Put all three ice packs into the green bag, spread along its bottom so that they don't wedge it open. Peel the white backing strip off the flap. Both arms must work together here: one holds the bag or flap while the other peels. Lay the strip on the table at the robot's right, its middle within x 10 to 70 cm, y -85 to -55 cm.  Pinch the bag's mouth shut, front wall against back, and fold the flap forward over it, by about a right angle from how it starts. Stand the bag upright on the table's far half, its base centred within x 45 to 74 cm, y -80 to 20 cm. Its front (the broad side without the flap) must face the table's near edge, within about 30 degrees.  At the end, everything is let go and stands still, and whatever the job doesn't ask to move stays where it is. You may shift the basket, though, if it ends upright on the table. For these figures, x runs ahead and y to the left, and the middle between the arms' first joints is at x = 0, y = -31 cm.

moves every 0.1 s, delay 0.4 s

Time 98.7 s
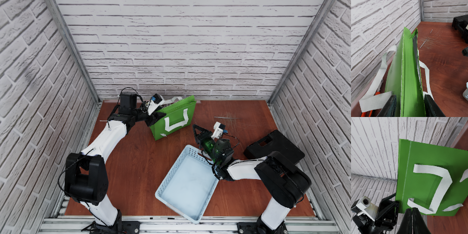C552 R523674375449495586510599511000 L486665390574541553548523415035

L497515503502498505500
L497515504499498504500
L497515504499497503500
L497515504498497503500
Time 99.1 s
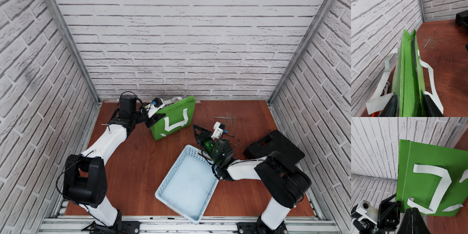C552 R523674375449495586510599511000 L487666389574538556545534417033

L497515504498497503500
L497515503498497503500
L498515503497497503504
L498515502497497502500
